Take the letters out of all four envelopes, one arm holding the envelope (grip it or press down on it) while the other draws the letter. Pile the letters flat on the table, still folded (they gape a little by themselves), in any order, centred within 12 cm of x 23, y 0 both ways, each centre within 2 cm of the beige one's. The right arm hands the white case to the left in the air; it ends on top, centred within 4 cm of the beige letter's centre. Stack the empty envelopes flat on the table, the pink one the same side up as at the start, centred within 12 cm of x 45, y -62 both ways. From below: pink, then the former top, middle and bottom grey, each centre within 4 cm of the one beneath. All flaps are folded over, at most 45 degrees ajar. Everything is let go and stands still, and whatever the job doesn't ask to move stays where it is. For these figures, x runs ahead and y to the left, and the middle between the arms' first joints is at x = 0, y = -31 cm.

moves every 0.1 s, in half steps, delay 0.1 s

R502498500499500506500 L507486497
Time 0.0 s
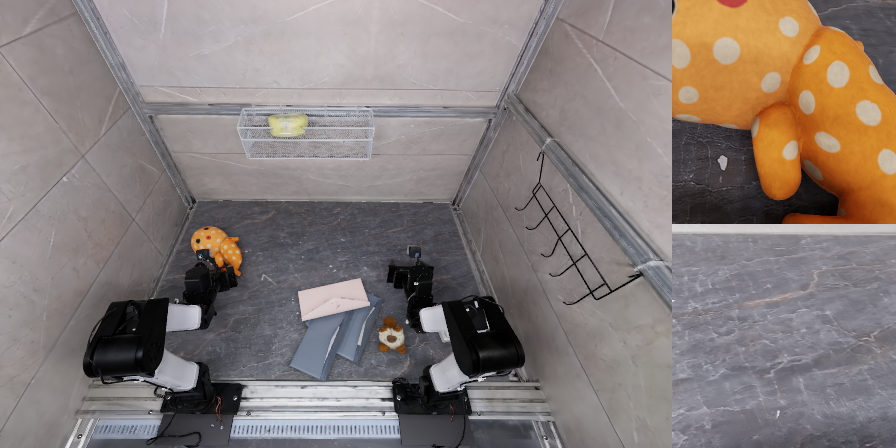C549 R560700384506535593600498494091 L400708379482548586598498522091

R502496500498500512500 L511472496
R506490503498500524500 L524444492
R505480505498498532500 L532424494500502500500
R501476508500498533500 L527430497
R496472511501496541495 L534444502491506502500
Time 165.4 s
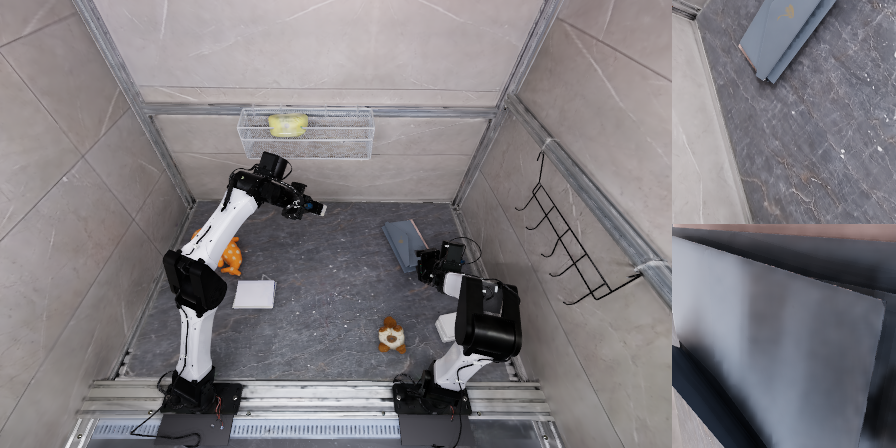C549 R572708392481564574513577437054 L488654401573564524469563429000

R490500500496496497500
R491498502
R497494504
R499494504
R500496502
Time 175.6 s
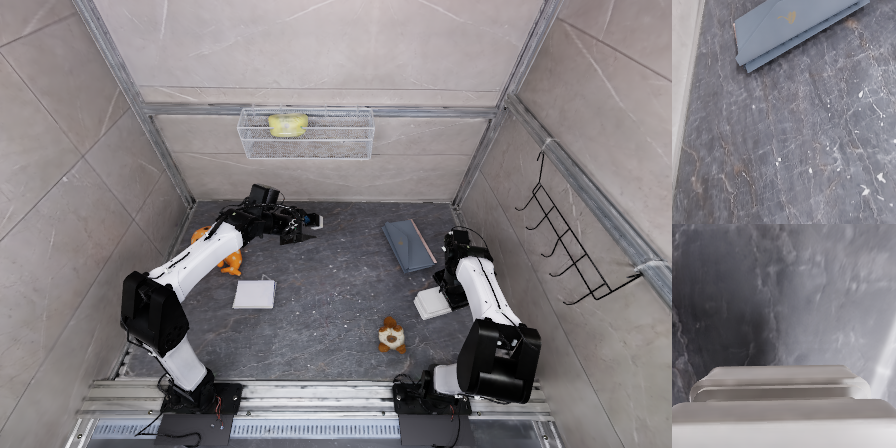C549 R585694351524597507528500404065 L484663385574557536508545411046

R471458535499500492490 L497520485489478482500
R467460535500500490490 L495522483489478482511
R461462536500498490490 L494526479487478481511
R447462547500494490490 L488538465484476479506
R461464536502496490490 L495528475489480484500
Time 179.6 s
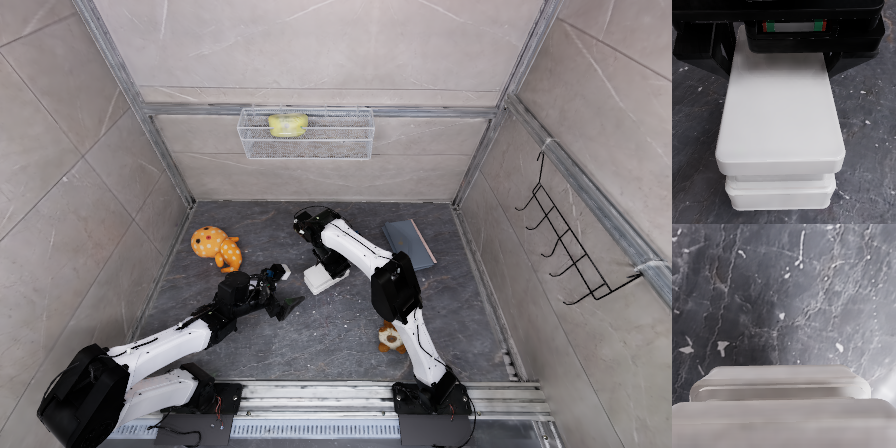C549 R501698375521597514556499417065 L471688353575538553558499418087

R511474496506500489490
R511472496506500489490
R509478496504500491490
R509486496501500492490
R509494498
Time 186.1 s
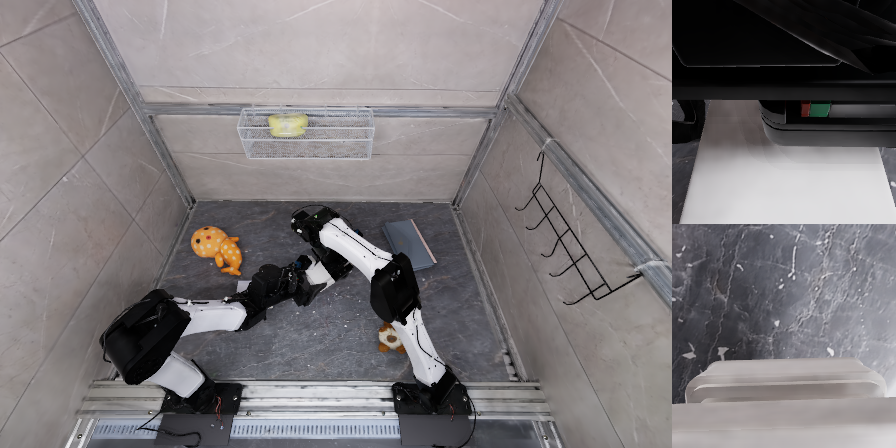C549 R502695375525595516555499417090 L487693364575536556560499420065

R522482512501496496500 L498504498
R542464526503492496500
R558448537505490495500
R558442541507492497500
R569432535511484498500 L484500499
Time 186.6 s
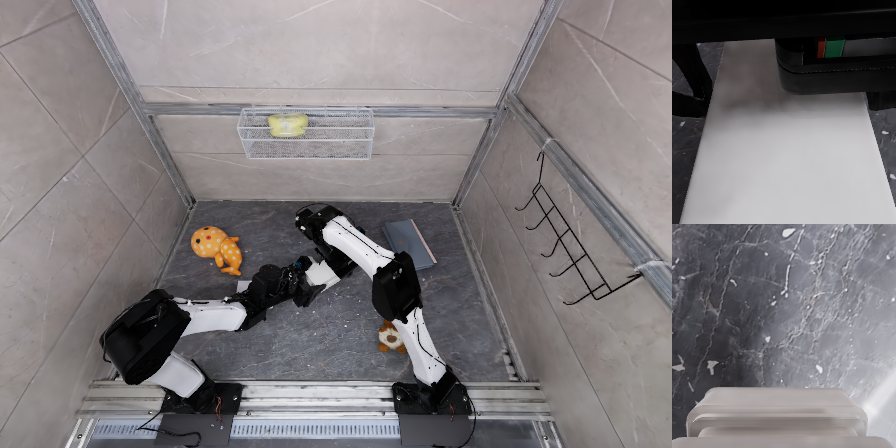C549 R508694377528595514559495420090 L487694364574537555560499420065

R575428524512474500500 L468500498
R562436516512476500500 L470498495
R555446510514474503500 L452494495
R556462506512472502500 L431496498
R559476499509468504500 L421500489
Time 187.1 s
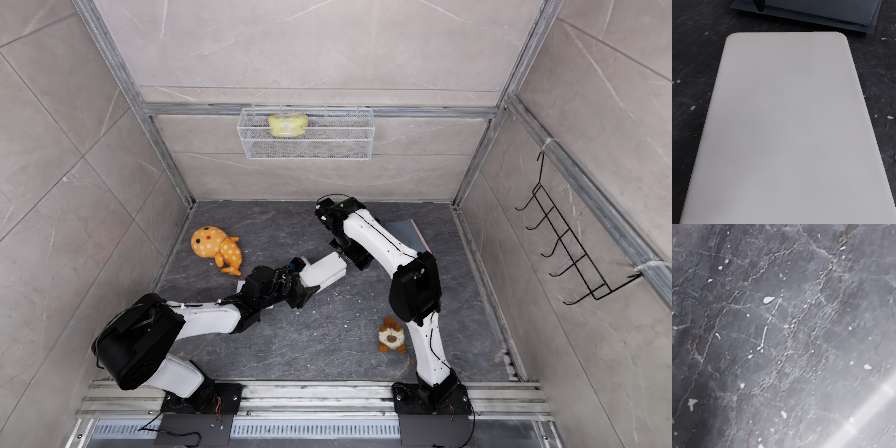C549 R520688377527595517570493429090 L479695363573538557562499421065

R556472504513466506500 L421498487502506498490
R549468509515466509500 L426500482502510498490
R543470508514466511500 L425504478500512498490
R528474511514472511500 L447504476500514500490
R529478507512472510500 L450506474500516500490
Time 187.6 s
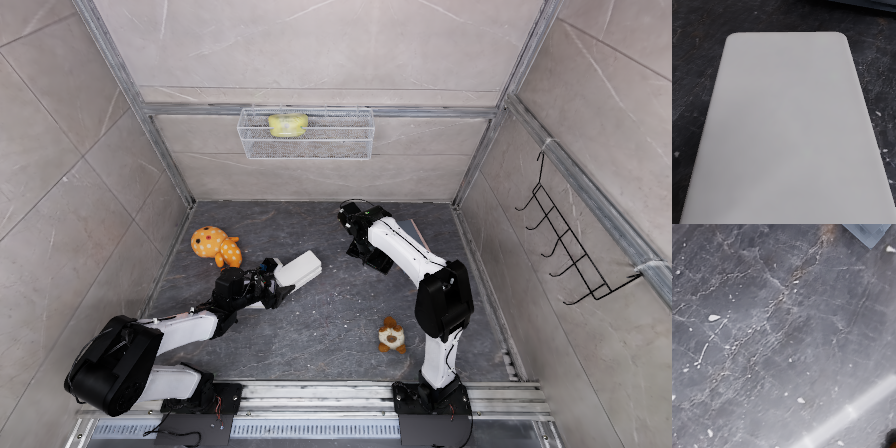C549 R533687373524595521582492443090 L460695364571537560565499424065

R531478506512470510500 L446506474500516500490
R540478501512468510500 L432510471498514498490
R531474506512474510500 L448510474498514498490
R527472509514474511500 L453510469498516498490
R525476509513472508500 L449510468496518497490
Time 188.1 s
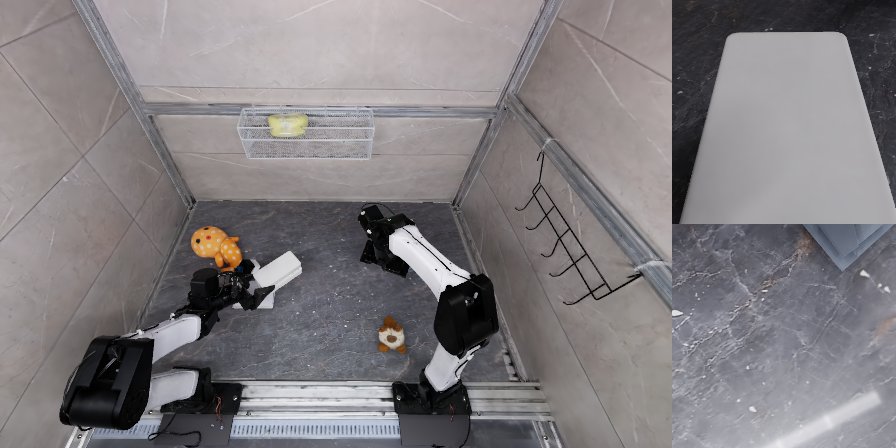C549 R541686371519595524590493457090 L446696363571537560565500424065

R532482504511472508500 L435510468497516495490
R525478507513478508500 L451506471499516496490
R517476509513480508500 L458502472501520494490
R510478512513482508500 L454504475501520494490
R508480512513486508500 L453506477499518492490
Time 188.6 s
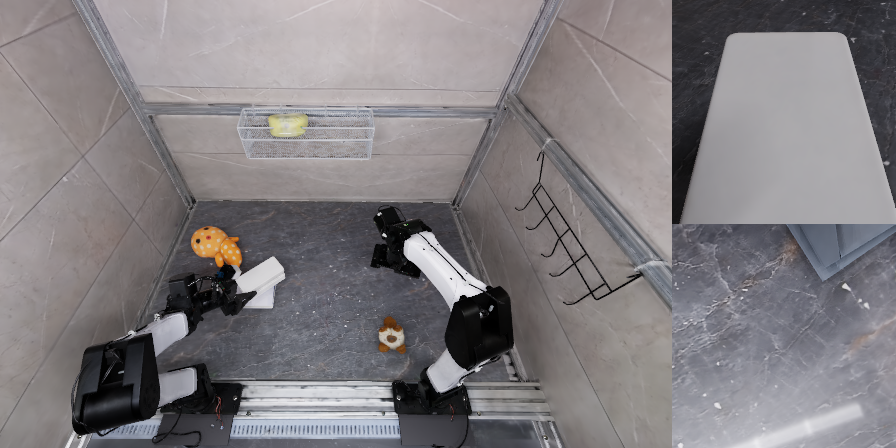C549 R547686368515596525595493468090 L432699360570539560565501424065

R506480513513490508500 L467520478499516492490
R499478514515494509500 L492528476500518490490
R495478517515498509500 L506526477500518488490
R495478515513500508500 L511520484503514486490
R495478517513500508500 L512512490505512487490
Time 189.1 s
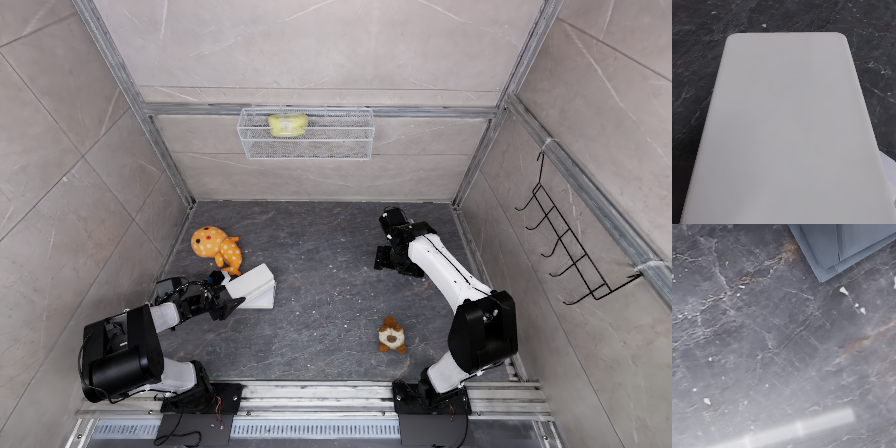C549 R549687368514596526596493474090 L424707359571542557563500422065

R495478517513500508500 L514510490505510487490
R495480515513500508500 L514510488503508486490
R496484511509500506500 L515510486501508486490
R497492508506500503500 L515506486499506486490
L515506486499506484490
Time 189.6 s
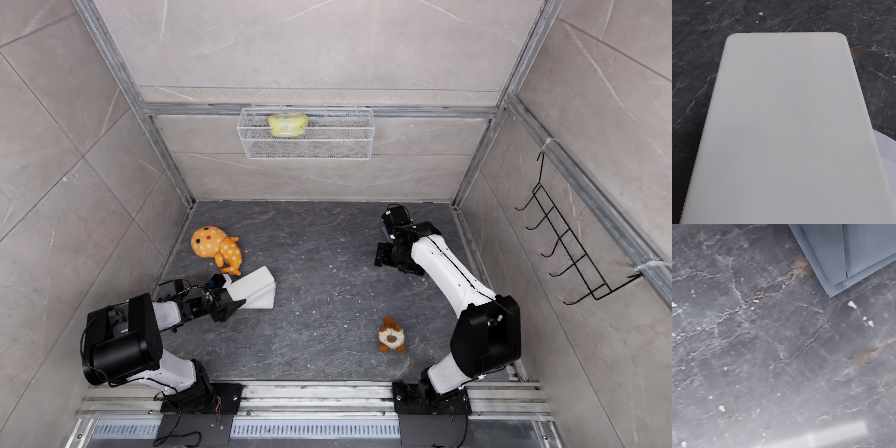C549 R548684370510594531596499474090 L424711359571541557561503421065

L515506486499506484490
L515510486497506483490
L515506484497506485490
L513504484496504487490
L513502482494504487490
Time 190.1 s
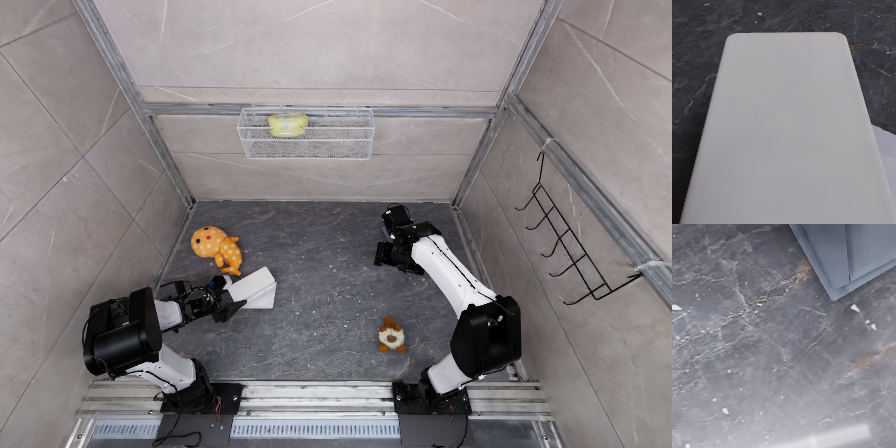C549 R548684370510594532596499474090 L424712360572539557561504421065

L513502482494504487490
L513502482492504486490
L513502482492504486490
L513502484492504486490
L510500488494504489490
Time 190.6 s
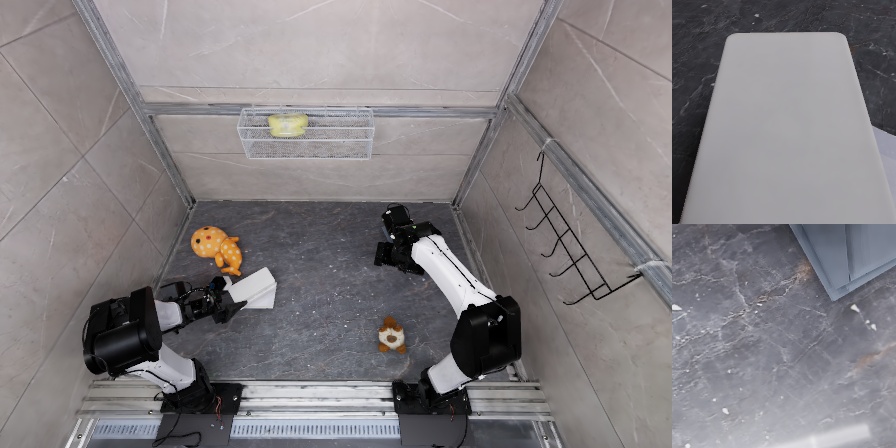C549 R548684370510594532596499474090 L424712359573538557560503420065

L508498491496502491490
L505498495
hold
hold
hold
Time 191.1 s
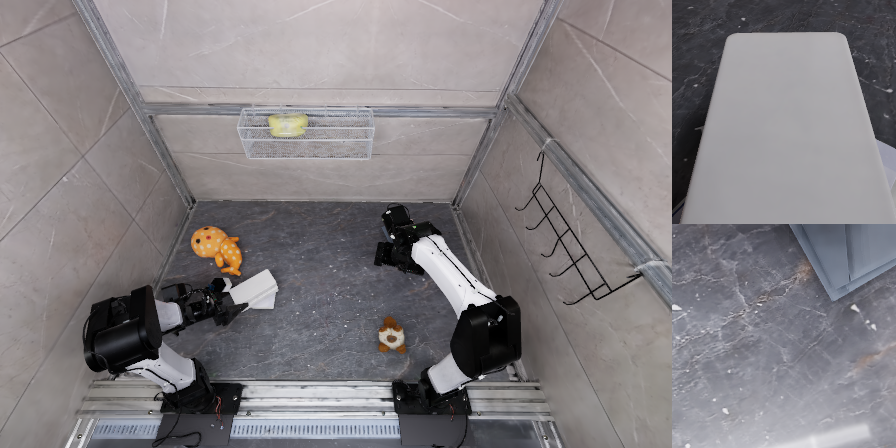C549 R548684370510594532596499474090 L426712357575536555559498420065

hold
L498498502500500500526
L498498502500500500526
L498500502500500502524
L497504504
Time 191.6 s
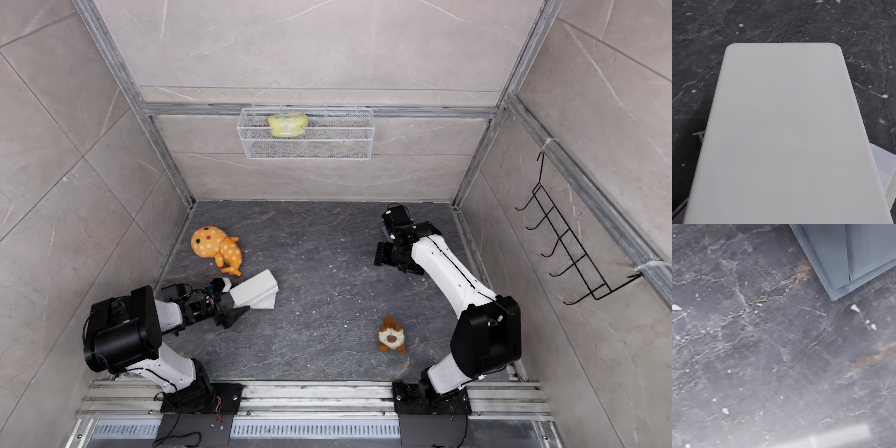C549 R548684370510594532596499474090 L426711357577534554559497419090

L495504503
L495504505
L495504505
L486492499
L477482490
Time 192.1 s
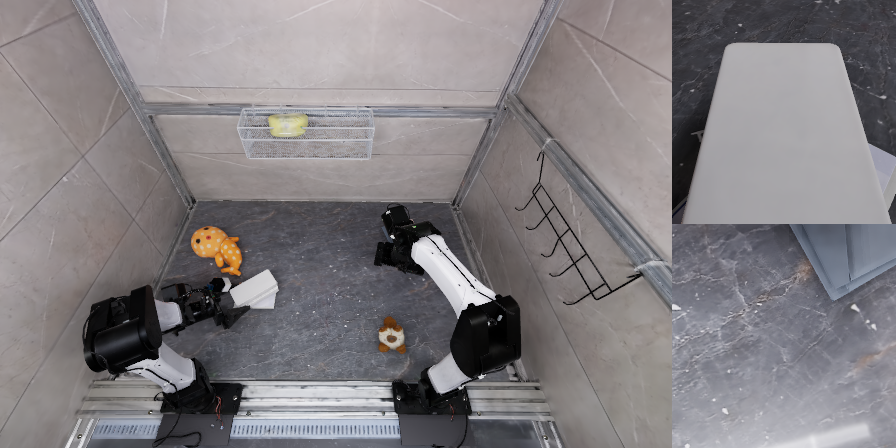C549 R548684370510594532596499474090 L426711357576535554559496419090

L460450474
L451426458
L458402450
L476392441495508493500
L504410444492510488500
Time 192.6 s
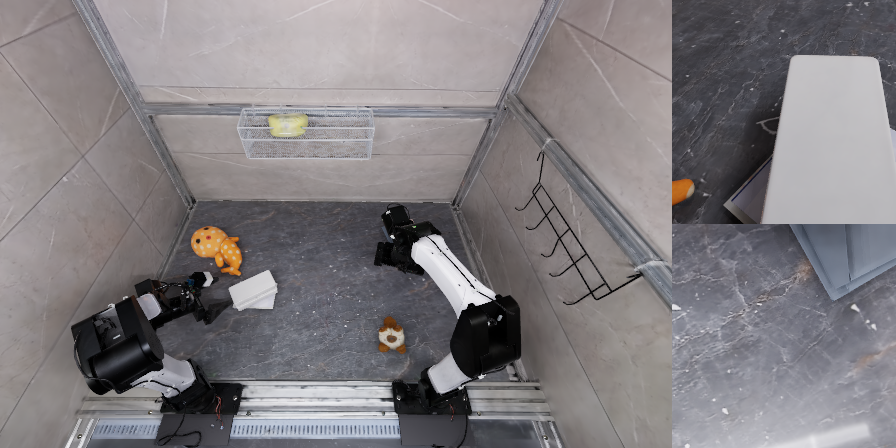C549 R548684370510594532596499474090 L412697356571539559562506422090

L517426450490510486500
L525456462493508484500
L519474473494504487500
L515486483496502489500
L510488490498500491500
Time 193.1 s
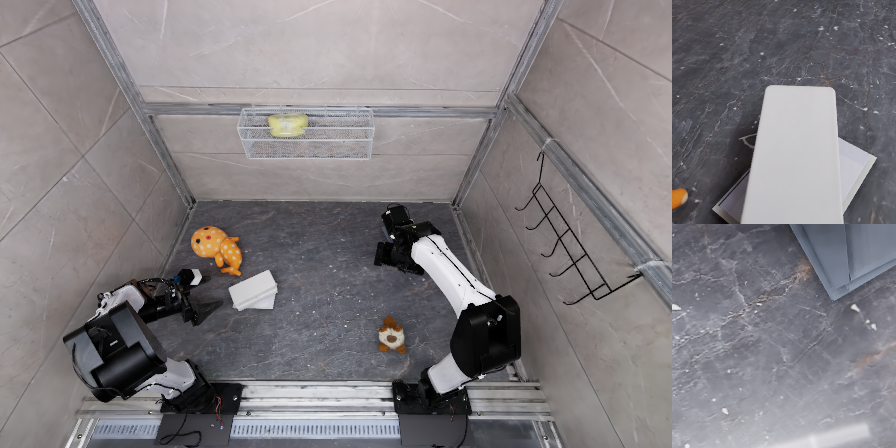C549 R548684370510594532596499474090 L413689351574538555559501419090

L507488493499500494500
L507488495
L505490497
L502492498
L500494500
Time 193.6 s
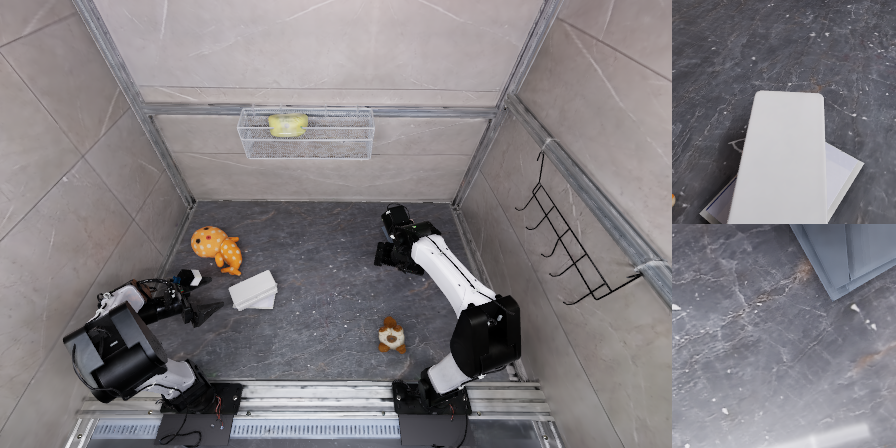C549 R548684370510594531596499474090 L414688349576537554559499419090

hold
hold
hold
hold
hold
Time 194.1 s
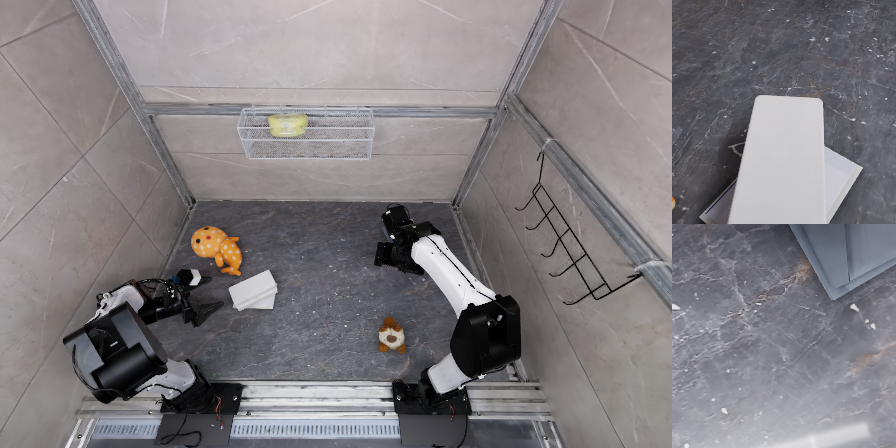C549 R548684370510594531596499474090 L414688349576536554559498419090

hold
hold
hold
hold
hold
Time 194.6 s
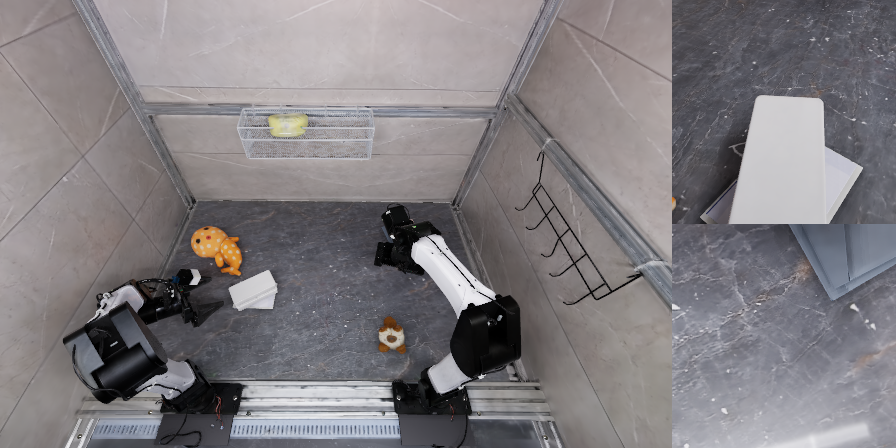C549 R548684370510594531596499474090 L414688349576536554559499419090

hold
hold
hold
hold
hold
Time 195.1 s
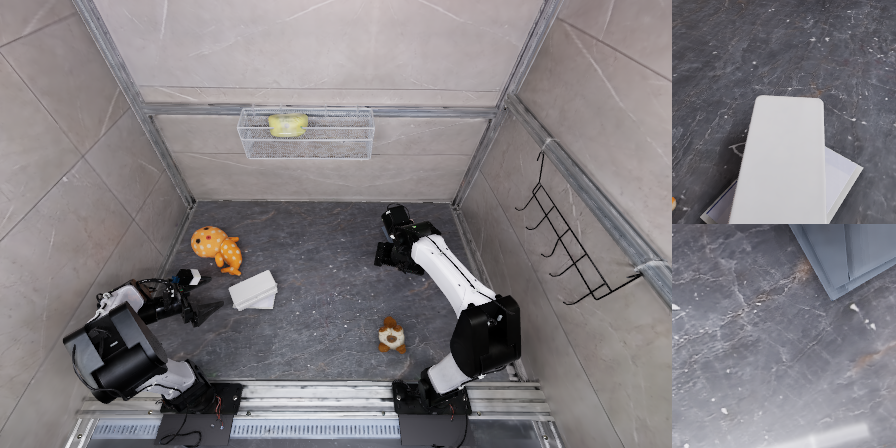C549 R548684370510594531596499474090 L414688349576536554559499419090

done
